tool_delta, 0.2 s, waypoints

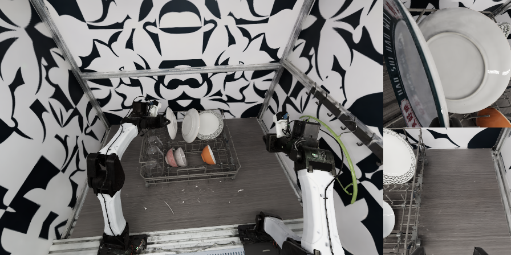R 323 520 427, -6 60 80, 100 1 7, 35. L -141 630 636, 67 53 53, 74 -57 -36, 4. Camera 862, -1 73 69, 100 1 0

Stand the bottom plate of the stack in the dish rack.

R500500500500500501499 L488496518499495500496
